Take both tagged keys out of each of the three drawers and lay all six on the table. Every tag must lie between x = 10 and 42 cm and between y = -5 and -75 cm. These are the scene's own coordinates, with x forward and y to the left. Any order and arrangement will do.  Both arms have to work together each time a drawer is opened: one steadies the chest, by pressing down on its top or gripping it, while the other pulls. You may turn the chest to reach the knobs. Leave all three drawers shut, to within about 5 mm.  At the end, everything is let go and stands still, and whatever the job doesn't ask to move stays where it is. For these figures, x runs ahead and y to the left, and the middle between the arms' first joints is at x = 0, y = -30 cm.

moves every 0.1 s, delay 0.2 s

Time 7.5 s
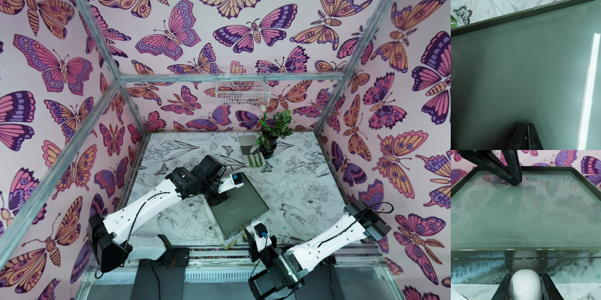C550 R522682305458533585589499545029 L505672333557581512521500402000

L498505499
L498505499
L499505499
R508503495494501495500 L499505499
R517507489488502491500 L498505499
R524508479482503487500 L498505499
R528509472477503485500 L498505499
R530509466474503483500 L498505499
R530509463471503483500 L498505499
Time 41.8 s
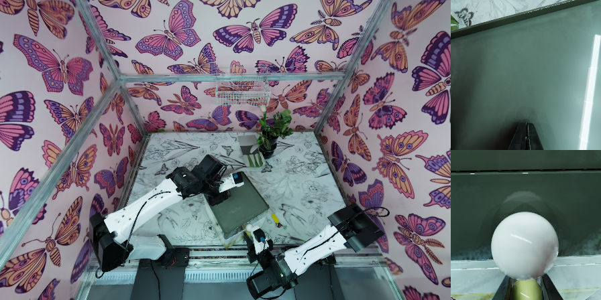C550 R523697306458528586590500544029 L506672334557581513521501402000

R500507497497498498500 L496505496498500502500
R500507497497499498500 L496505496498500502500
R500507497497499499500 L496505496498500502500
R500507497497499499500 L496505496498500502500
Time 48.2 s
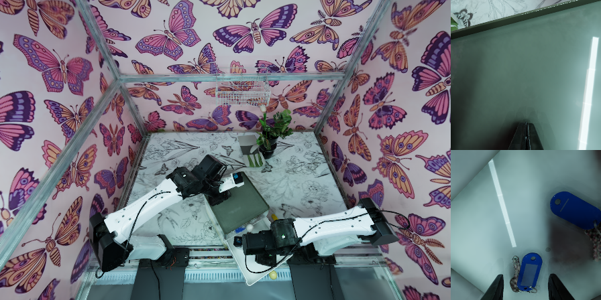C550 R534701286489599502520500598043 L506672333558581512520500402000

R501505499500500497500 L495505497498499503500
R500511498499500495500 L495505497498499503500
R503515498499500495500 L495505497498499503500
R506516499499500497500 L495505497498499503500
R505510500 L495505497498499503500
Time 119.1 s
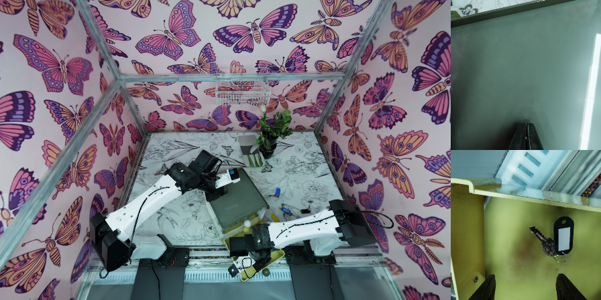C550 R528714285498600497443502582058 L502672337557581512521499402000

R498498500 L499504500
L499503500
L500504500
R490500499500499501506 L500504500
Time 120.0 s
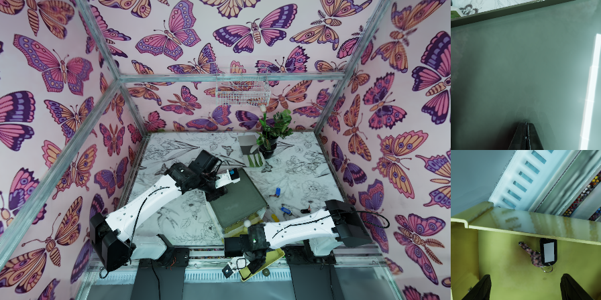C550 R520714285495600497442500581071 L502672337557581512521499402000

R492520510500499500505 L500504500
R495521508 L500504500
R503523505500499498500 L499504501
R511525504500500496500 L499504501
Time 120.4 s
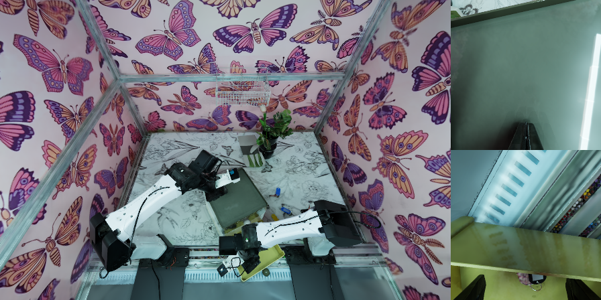C550 R516718287493600497442499581077 L502672337557581512521499402000

R513521504500500496500 L499504501
R510516504500500496500 L500504500
R507511503500500497495 L500504500
R507509503500499497495 L500504500
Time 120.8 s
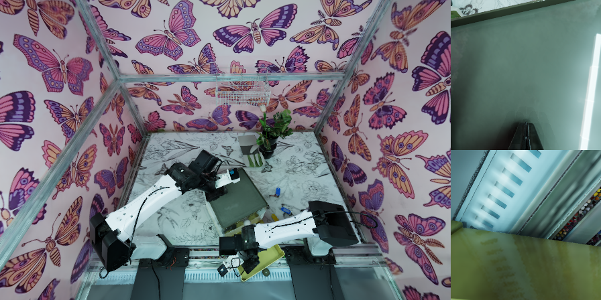C550 R518722287494600497442499581077 L502672337557581512521499402000

R508509503500499496492 L499504501
R508509503500499496492 L499504501
R508508502500500496492 L499504501
R506505501500500497492 L500504500
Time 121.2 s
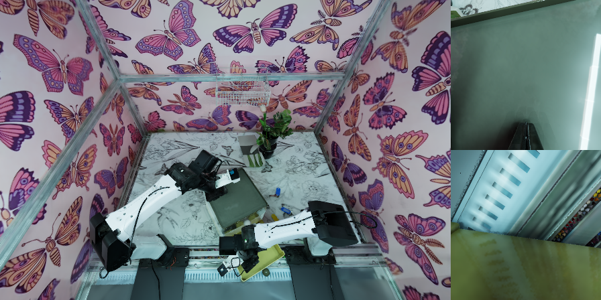C550 R518723287495600497441500581067 L502672337557581512521499402000

R505503500500500498492 L500504500
R505503500500500498492 L500504500
R505504500500500498492 L499504500
R505503500500500498492 L499504500
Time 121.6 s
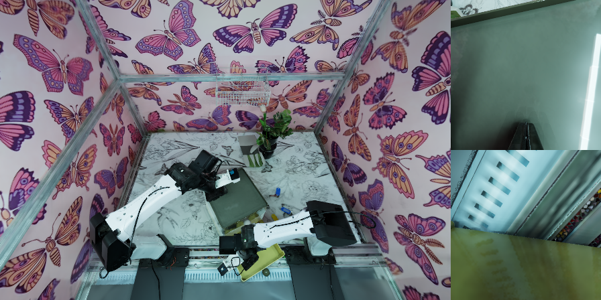C550 R518723288495600497442500581056 L502672337557581512521499402000

R505503500500500498492 L499504501
R505503500500500498492 L500504501
R505503500500500498492 L500504500
R505503500500500498492 L500504500
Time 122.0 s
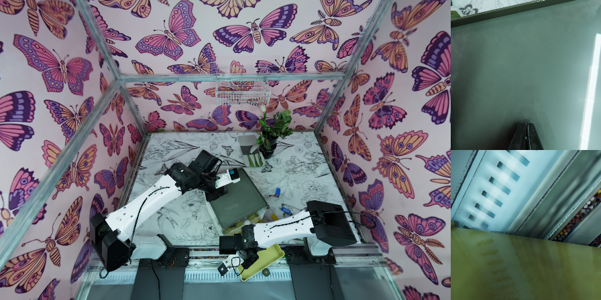C550 R518723287495600497441500581043 L502672337557581512521499402000

R504503500500500498492 L499503501
R504503500500500498492 L499504501
R504503500500500498492 L499504500
R504503500500500498492 L500504500
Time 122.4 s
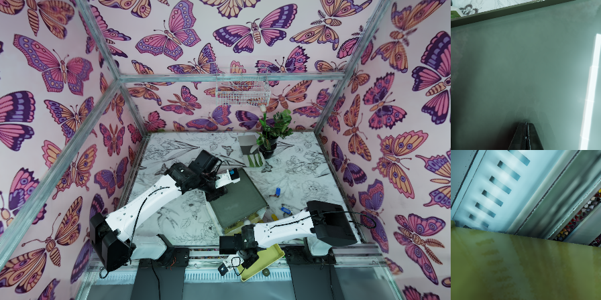C550 R518723287495600497441500581032 L502672337557581512521499402000

R504503500500500498492 L500504500
R504503500500500498492 L500504501
R504503500500500498492 L499504501
R504503500500500498492 L499504501
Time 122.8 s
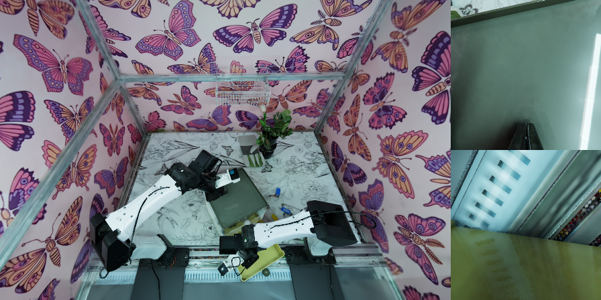C550 R518723288495600497441500581024 L502672337557581512521499402000

R505500500500500497495 L499503500
R506496500500500497495 L500504500
R503492500500500497506 L500504500
R501489500500500498500 L500504500
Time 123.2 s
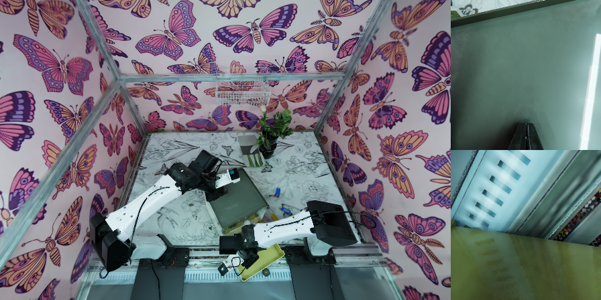C550 R518723287495600497441500581024 L502672337557581512521499402000

R500489500 L499504501
R498489500 L499504501
R495489500 L499504501
R493489500 L500504500
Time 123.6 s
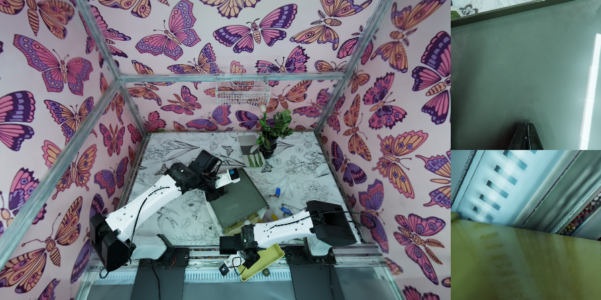C550 R521723287499600497441502581024 L502672337557581512521499402000

R492489500 L500504500
R491489500500500503500 L500504500
R491490500500500504500 L499504501
R492492500500500504500 L499504501
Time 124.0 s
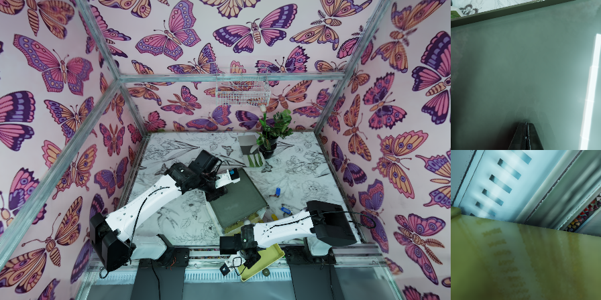C550 R520722288500600497441503581024 L502672337557581512521499402000

R495495500 L500504500
R496495500 L500504500
R496495500 L500504500
R497496500 L499504501
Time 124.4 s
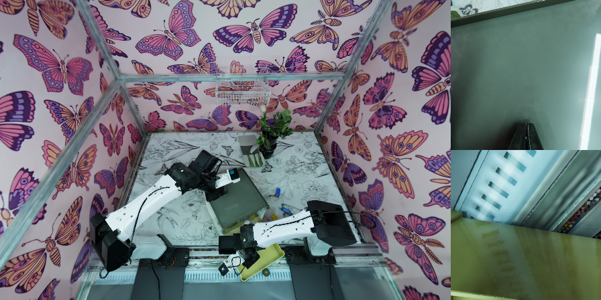C550 R520721288499600497441502581024 L502672337557581512521499402000

R498498500 L499504501
L499504501
L500504500
L500504500
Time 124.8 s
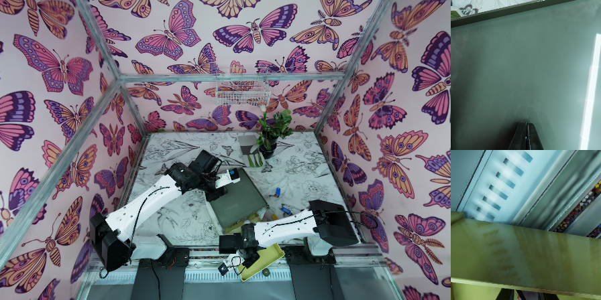C550 R519720288497600497441501581024 L502672337557581512521499402000

R502494499500500499500 L500504500
R505488498500500497500 L499504501
R503481498500500499500 L499504500
R501479498 L500504500
R503486498 L500504500
R504494498 L499504501
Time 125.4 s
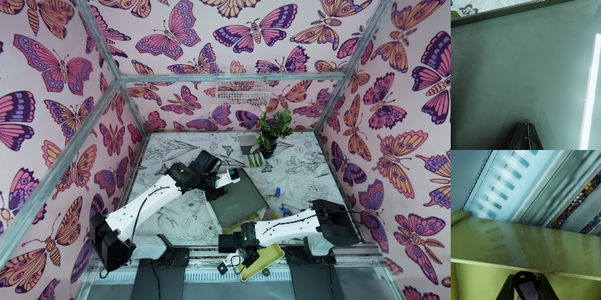C550 R518715288495600497441500581024 L502672337557581512521499402000

R507500498 L499504501
R506501498 L500504500
R505501498 L500504500
R504501498 L500504500
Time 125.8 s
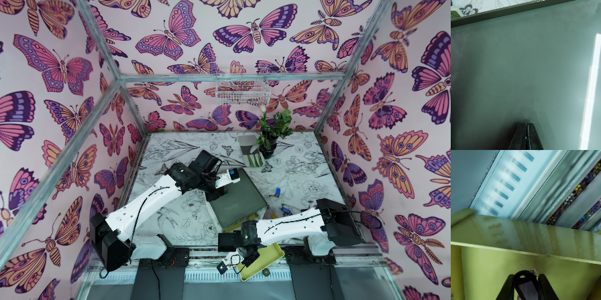C550 R518714288496600497441500581024 L502672337557581512521499402000

R503501498 L499504501
R502501499 L499504501
L499504501
L500504500
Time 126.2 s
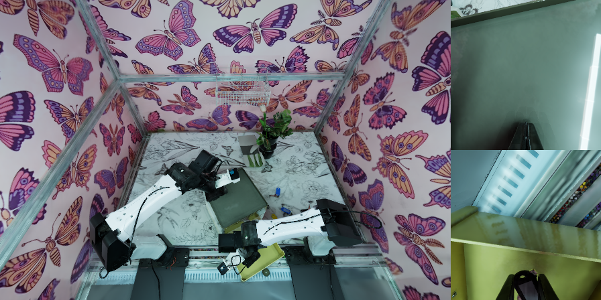C550 R519714287498600497441501581024 L502672337557581512521499402000

L500504500
L500504500
L499504501
R508483497500501498500 L499504501
R516466495500502495500 L499504500
R520446486500503498500 L500504500
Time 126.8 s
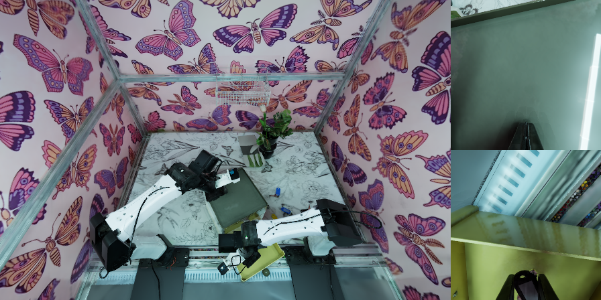C550 R520712287499600497442502581024 L502672337557581512521499402000

R524434478499504501500 L500504500
R529431475499507502500 L500504501
R533432476499511502500 L499504501
R542444495500524501500 L499504500
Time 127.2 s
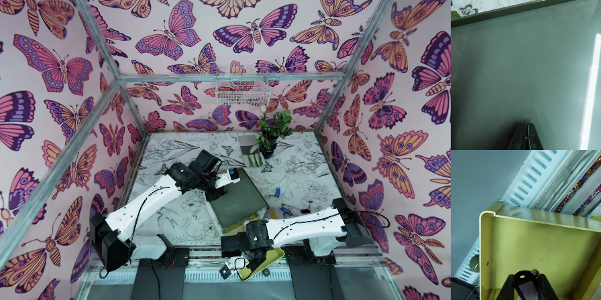C550 R523691279493600496443499582024 L502672337557581512521499402000

R550454512500535501500 L499503500
R556475534500544499500 L500504500
R554489547500547499500 L500504500
R553504555501548497500 L500504500
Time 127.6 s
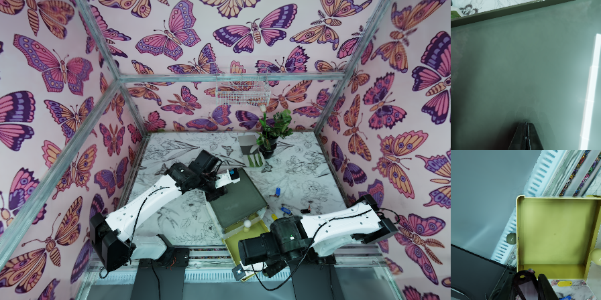C550 R534676278487599495464500593024 L502672337557581512521499402000

R553511555501546495500 L499504501
R550512554501543496500 L499504501
R547511553501541497500 L499504501
R544511549501538497500 L500504500
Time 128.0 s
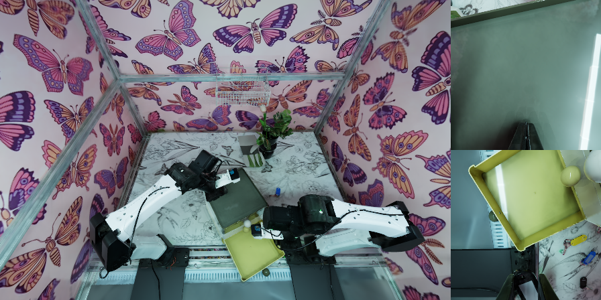C550 R550676296486599500517502599024 L502672337557581512521499402000

R540511546501534497500 L500504500
R539511545501532497500 L500504500
R538511546501532498500 L499504501
R540514552502534499500 L499504501
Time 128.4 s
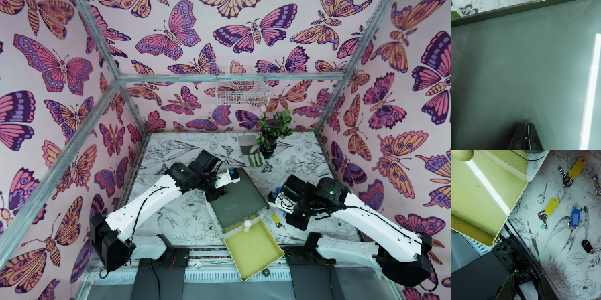C550 R565678312490599507562501578023 L502672337557581512521499402000

R541517559503536500500 L499504501
R543525564503535500500 L500504500
R544531567504533500500 L500504500
R543539565505529500500 L500504500
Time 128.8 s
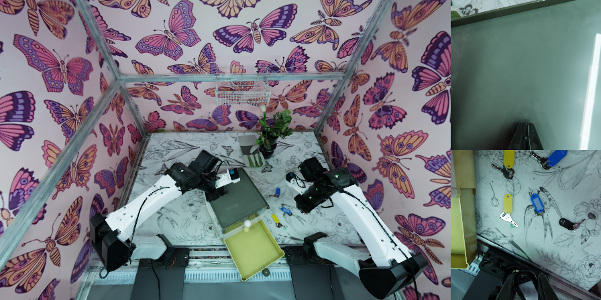C550 R581683330496600509593500537023 L502672337557581512521499402000

R542543564506525500500 L499504501
R540548560505523499500 L499504501
R539551557504522499500 L499504501
R536551551503520499500 L500504500
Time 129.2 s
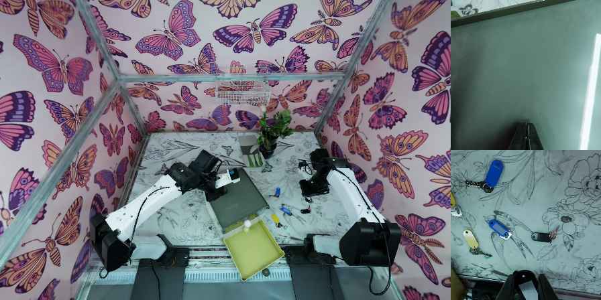C550 R594697347498600507600501509023 L502672337557581512521499402000

R535548547503519498500 L500504500
R531543540503516498500 L500504500
R528538536503513497500 L499504500
R522532527504509497500 L499504500
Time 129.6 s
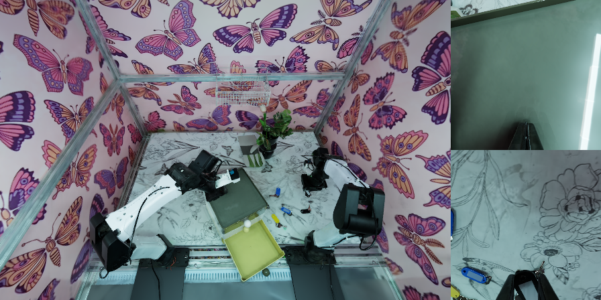C550 R603713358498600503600503491023 L502672337557581512521499402000

R517528521504506497500 L499504501
R511523511503503497500 L500504501
R508521503501502498500 L500504500
R506516497500501498514 L500504500
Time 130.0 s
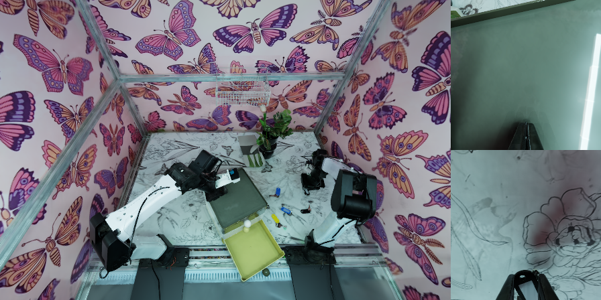C550 R606720363498600505599503486023 L502672337557581512521499402000

R506512496499501498512 L499503500
R506509497499501498508 L499504501
R506508497 L499504501
R506508497 L500504500
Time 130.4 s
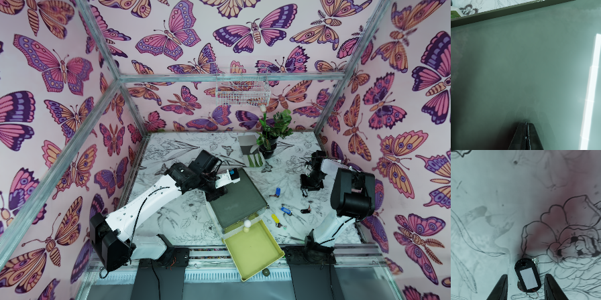C550 R606722363498600505599503486035 L502672337557581512521499402000

R506508497 L500504500
R506507496 L500504500
R504505497 L499504501
R503502499 L499504501
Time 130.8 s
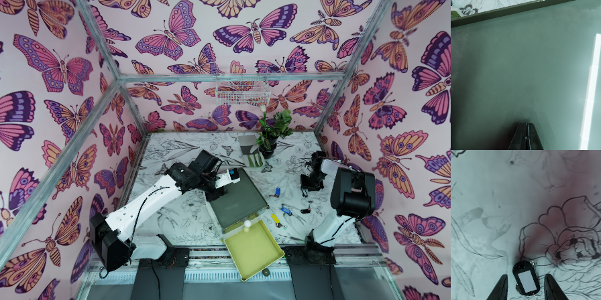C550 R607724363499600504599502485035 L502672337557581512521499402000

L499504501
L500504500
L500504500
L500504500
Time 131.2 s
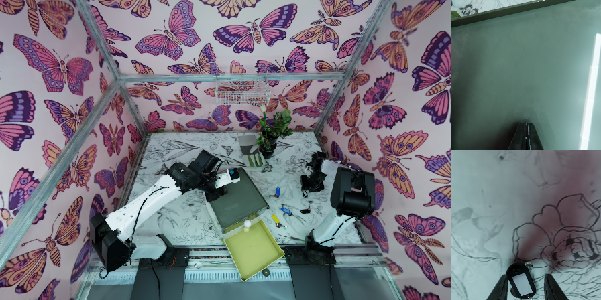C550 R607724363500600504599501485035 L502672337557581512521499402000

L499504501
L499504501
R496481489497501501500 L499504501
R492463479494501502500 L500504500
R482442468495500502500 L500504500
R474426465 L500504500
R467422459500498501500 L499504501
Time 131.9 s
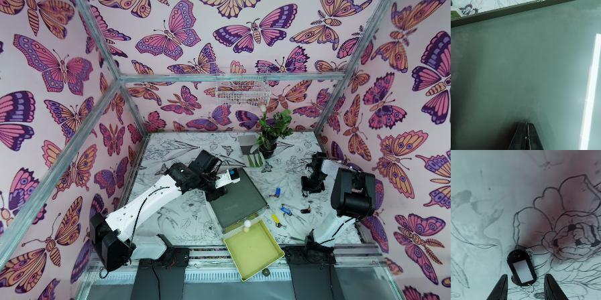C550 R605715357499600501599501484035 L502672337557581512521499402000

R463425454 L499504501
R463430451498499502500 L500504501
R464432451499500502500 L500504500
R461442445501500504508 L500504500
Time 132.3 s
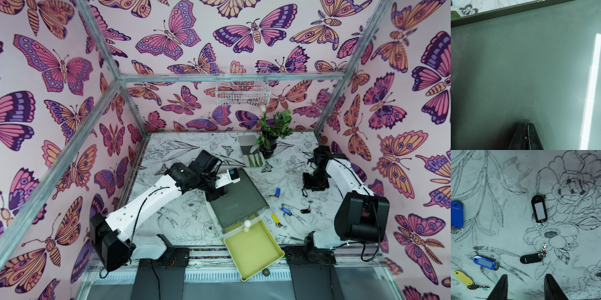C550 R596695349500600505599501488035 L502672337557581512521499402000

R458453441503500505508 L499503500
R456472433503501507510 L499504500
R455486430504502509506 L499504501
R461497433503503509507 L500504501
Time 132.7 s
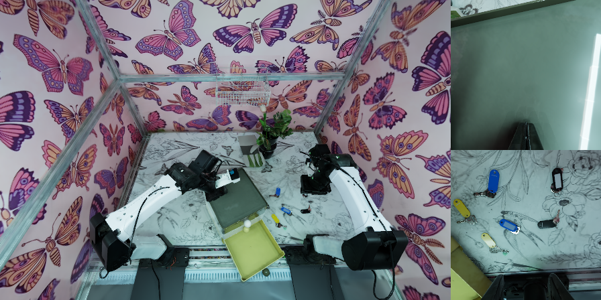C550 R583679335498599512600503494045 L502672337557581512521499402000

R466501440502504508505 L500504500
R472500453502506507506 L500504500
R477500461502508507500 L499503500
R482501469502510506500 L499504501
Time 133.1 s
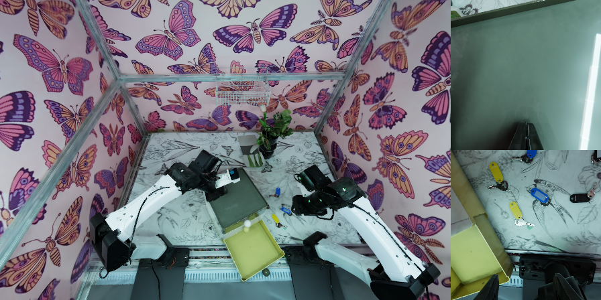C550 R568678312486598517599513505054 L502672337557581512521499402000

R484500472504510506500 L499504501
R484499474504510506506 L500504500
R482498475505510507506 L500504500
R478499472505510509507 L500504500
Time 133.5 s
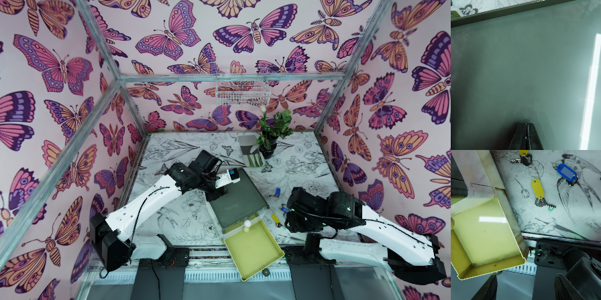C550 R561678302481597517598517510057 L502672337557581512521499402000

R472500467505508510500 L499504501
R467511460505504509505 L499504501
R464520455506500508500 L499504501
R469533459507497505500 L500504500
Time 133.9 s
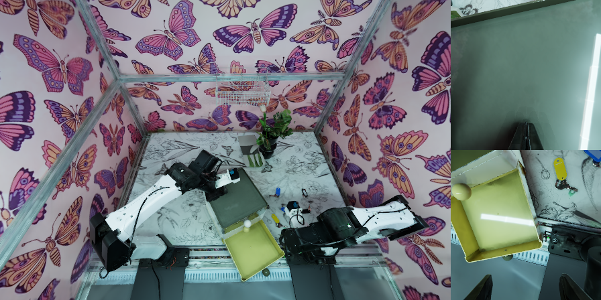C550 R553681286477595519596519519065 L502672337557581512521499402000

R473540463507494503500 L500504500
R478544469507494502500 L500504500
R480544471507492502500 L499504501
R481545470507490501500 L499504501
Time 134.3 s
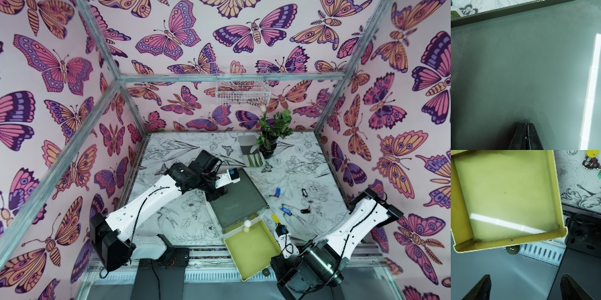C550 R547695275481595526595511528066 L502672337557581512521499402000

R481547471508489500500 L499504501
R480542481507489500500 L500504500
R480536490507489500500 L500504500
R478519510506492503500 L500504500
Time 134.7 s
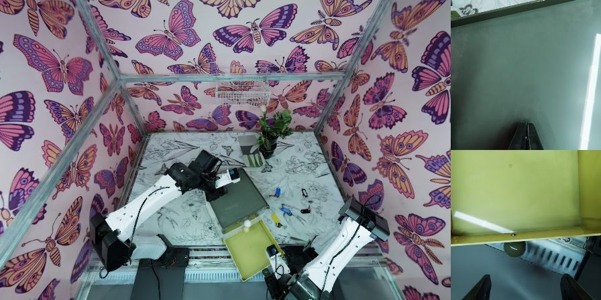C550 R544714267485593534591500540066 L502672337557581512521499402000

R476507524507495505500 L499504501
R472496539515498511500 L499504501
R470491545523497515500 L499504501
R469488546529497518500 L500504500
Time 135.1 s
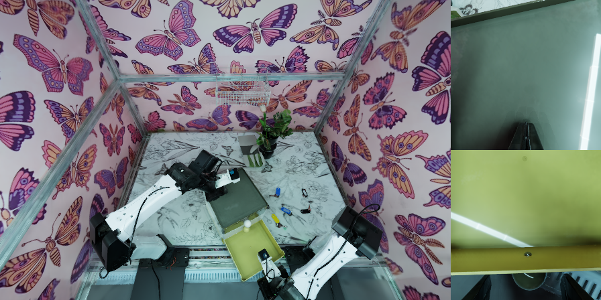C550 R538719274482590540591499542066 L502672337557581512521499402000

R467486551534498521500 L500504500
R466484552536498522500 L499504500
R465482551536498523500 L499504500
R467481549535499522500 L499504500
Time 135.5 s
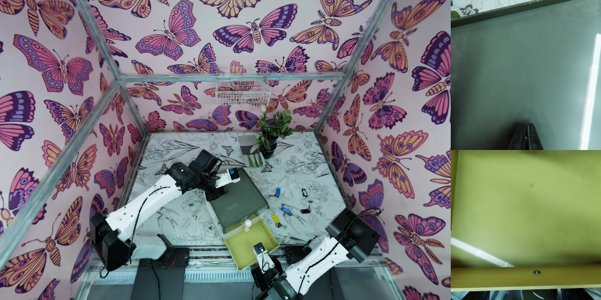C550 R531720286471574560590500543066 L503672338557581512521499402000

R468481546534499521500 L499504499
R473482539530499517500 L498504500
R477483531525499514500 L498504500
R480484522518498511500 L498504499
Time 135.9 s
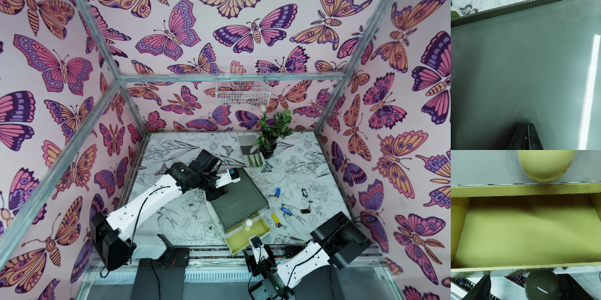C550 R526720299463552577590500543066 L503672338557581512521499402000

R483485517514498509500 L499504499
R485486514511499508500 L499504499
R486486513510500507500 L498504499
R490489513509501505500 L498504500
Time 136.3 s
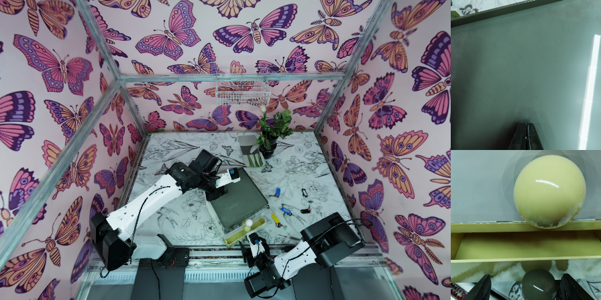C550 R522719306459540582590499545066 L503672338557581512521499402000

R495491513508501504500 L498504500
R497491509507501503500 L498504499
R498491506506501503500 L499504499
R497490503504501503500 L499504499
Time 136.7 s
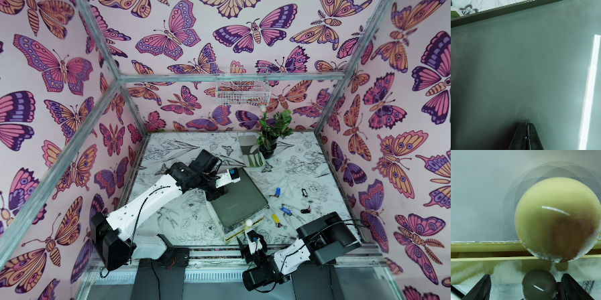C550 R521719310459536584589498545066 L503672338557581512521499402000

R498491503504501503500 L498504499
R499492503504501503500 L498504500
R499492502504501503500 L498504500
R499492502503502502500 L498504499
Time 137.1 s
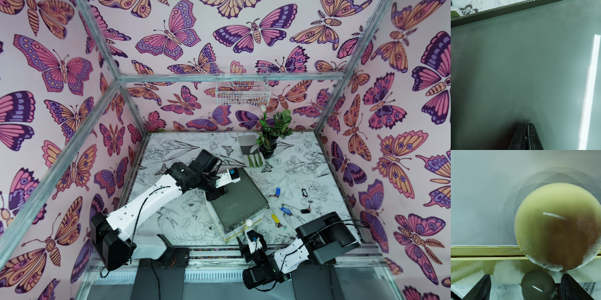C550 R521719310458534584589498545066 L503672338557581512521499402000

R500494501 L499504499
R499496501 L499504499
R498497500 L498504500
R498498499 L498504500
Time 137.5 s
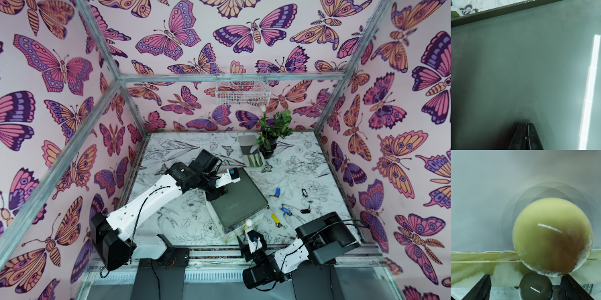C550 R521717310459532586590497544066 L503672338557581512521499402000

R498499499 L499504499
L499504499
L498504499
L498504500
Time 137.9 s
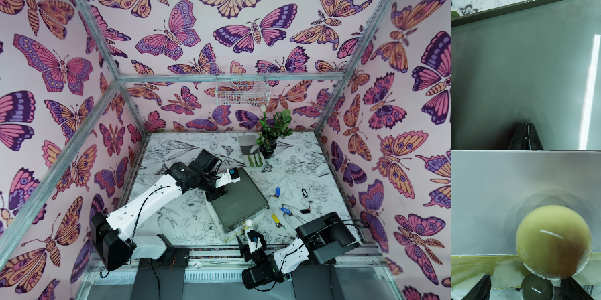C550 R520717310459531586590498543066 L503672338557581512521499402000

L498504500
R509502496497500497500 L496494496497500504500
R519504492494500493500 L493483493496500505500
R523502487491500491500 L493469493497500504514
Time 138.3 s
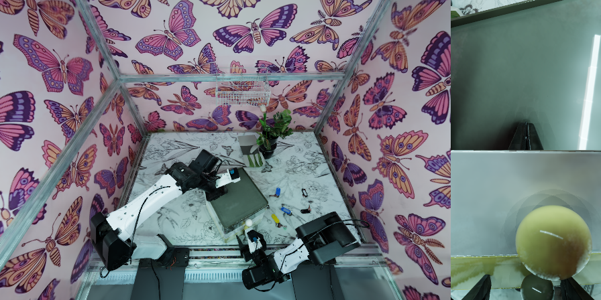C550 R521716310460532586591498542066 L502672338556582510521498402000

R524503482489499490500 L494454494500500501507
R526502481488500488500 L498449497505500496515
R529501481487500487500 L503447502509501490511
R530494481487500486500 L504452502511501488524
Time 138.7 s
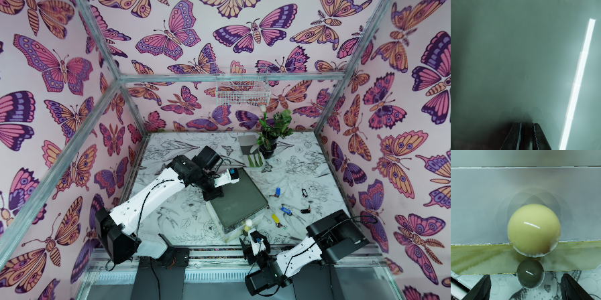C550 R524714305460539583590499544066 L497669334545589502523491403011

R530488481488501486500 L504453502512501487516
R521481479488500489500 L506450504514501485523
R514478478488499492500 L506446506516501483516
R512487486491500492500 L509449509516501483508
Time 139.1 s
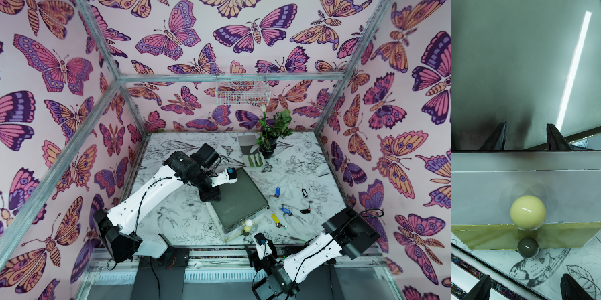C550 R528708298460551576589501546066 L494667331542591499523489403041

R513497494495500492500 L511454511516501483500
R514506499499500491500 L513459512515501484500
R512507500499500492500 L515461513515501484500
R509507499499499493500 L515461514515501484500
